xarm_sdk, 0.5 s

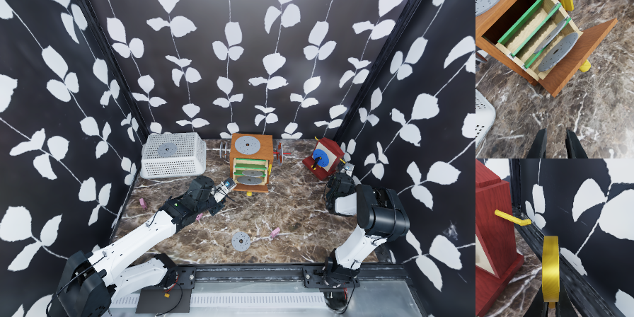R 388 -467 102, 71 -64 -29, -62 -77 18, 10. L 260 105 177, 61 -47 -64, -75 -59 -28, 20. Camera -122 56 856, 64 -1 -77, -1 -100 1
right.set_servo_cartesian([388.1, -467.4, 101.8, 148.0, -70.2, -8.5])
right.set_gripper_position(86)
left.set_servo_cartesian([259.5, 104.9, 176.6, -156.0, -45.6, -69.4])
left.set_gripper_position(176)

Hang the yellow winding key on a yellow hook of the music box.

right.set_servo_cartesian([425.5, -489.4, 103.2, 138.7, -71.4, -9.3])
right.set_gripper_position(0)
left.set_servo_cartesian([259.5, 104.9, 176.6, -156.0, -45.5, -69.4])
left.set_gripper_position(179)
